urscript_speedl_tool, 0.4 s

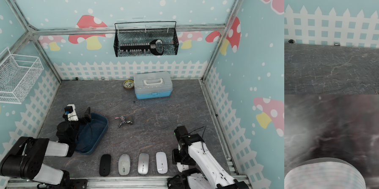R 201 854 226, 2 100 -6, 100 -3 -8, 63. L -366 746 489, 3 5 100, 100 -7 -2, 93. Camera 888, -1 78 63, 100 1 0

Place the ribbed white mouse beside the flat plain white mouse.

speedl(in_tool([0.001, 0.000, 0.030, -0.01, 0.00, 0.00]), a=5) # right
rq_move(99) # right
speedl(in_tool([0.000, 0.000, 0.000, 0.00, 0.00, 0.00]), a=5) # left
rq_move(0) # left
